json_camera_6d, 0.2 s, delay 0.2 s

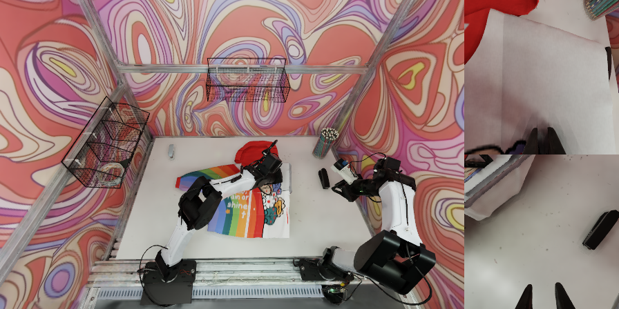R 422 135 773, -34 18 92, 82 -43 38, 19. L 213 107 910, 55 11 83, 83 -21 -52, 8. Camera 878, 0 -64 -77
{"right": {"position": [0.422, 0.135, 0.773], "rotation": [-0.465, -0.885, -0.001, 0.818, -0.430, 0.381], "gripper": 0.019}, "left": {"position": [0.213, 0.107, 0.910], "rotation": [-0.118, -0.972, 0.205, 0.826, -0.210, -0.524], "gripper": 0.008}}

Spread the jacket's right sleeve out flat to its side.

{"right": {"position": [0.422, 0.135, 0.773], "rotation": [-0.465, -0.885, -0.002, 0.818, -0.430, 0.381], "gripper": 0.020}, "left": {"position": [0.226, 0.070, 0.870], "rotation": [-0.250, -0.935, 0.251, 0.666, -0.354, -0.656], "gripper": 0.003}}
